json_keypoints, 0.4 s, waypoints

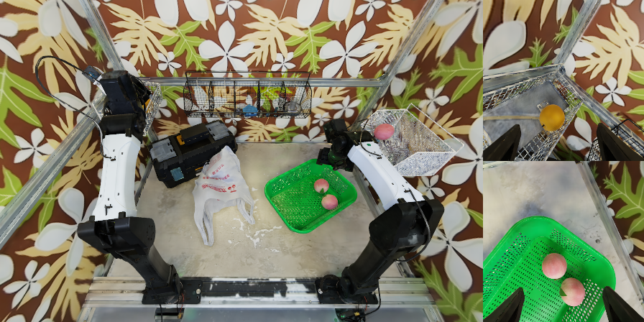R 416 -318 213, 36 -34 -87, -41 -89 18, 78. L 503 441 482, 85 51 -14, 51 -72 48, 76. Camera -50 65 802, 63 0 -77, 0 -100 0
{"right": {"points": [372.9, -277.0, 317.5, 436.3, -274.2, 204.5, 395.8, -361.7, 222.2]}, "left": {"points": [401.5, 380.0, 499.2, 527.8, 406.6, 505.0, 479.0, 475.4, 459.4]}}

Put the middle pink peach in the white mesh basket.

{"right": {"points": [355.5, -266.2, 215.0, 412.9, -260.0, 98.9, 369.4, -346.7, 114.4]}, "left": {"points": [401.4, 380.1, 499.3, 527.8, 406.6, 505.0, 479.0, 475.4, 459.3]}}
